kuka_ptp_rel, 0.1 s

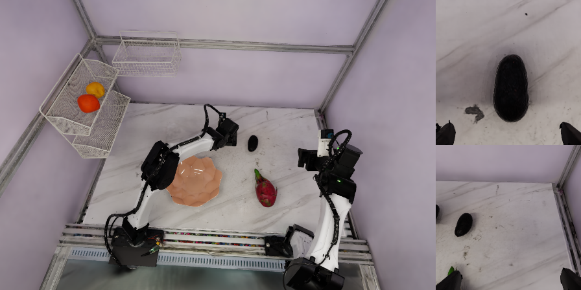R joints -24 50 55 -39 -24 -15, 286 -349 273, 85 7 -51, 8 -100 0, 88. L joints -42 128 103 -30 -24 -31, 465 -12 88, 65 -3 -76, -4 -100 1, 91. Camera -182 -20 975, 56 2 -83, 5 -100 1

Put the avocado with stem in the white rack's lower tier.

R: GRIP(88.9)
L: PTP_REL {A1 0.05, A2 0.00, A3 0.02, A4 -0.02, A5 0.07, A6 -0.13}
L: GRIP(92.6)
